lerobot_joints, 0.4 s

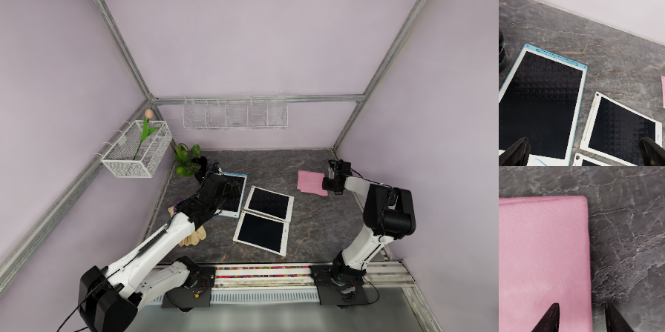R joints -13 108 64 -18 -1 0, 426 -401 27, 47 -10 -88, -22 -98 -1, 40. L joints -33 64 50 -24 -14 -35, 312 151 203, 75 -22 -62, 2 -94 34, 90. Camera -46 59 793, 63 0 -77, -1 -100 0
{"right_j1.pos": -12.9, "right_j2.pos": 108.0, "right_j3.pos": 64.0, "right_j4.pos": -17.6, "right_j5.pos": -0.9, "right_j6.pos": -0.3, "right_grip.pos": 45, "left_j1.pos": -32.8, "left_j2.pos": 64.4, "left_j3.pos": 50.1, "left_j4.pos": -24.3, "left_j5.pos": -14.2, "left_j6.pos": -35.1, "left_grip.pos": 100}

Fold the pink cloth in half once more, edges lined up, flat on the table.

{"right_j1.pos": -12.8, "right_j2.pos": 109.5, "right_j3.pos": 61.6, "right_j4.pos": -13.4, "right_j5.pos": -0.8, "right_j6.pos": -1.8, "right_grip.pos": 44, "left_j1.pos": -32.8, "left_j2.pos": 64.4, "left_j3.pos": 50.1, "left_j4.pos": -24.3, "left_j5.pos": -14.2, "left_j6.pos": -35.1, "left_grip.pos": 100}
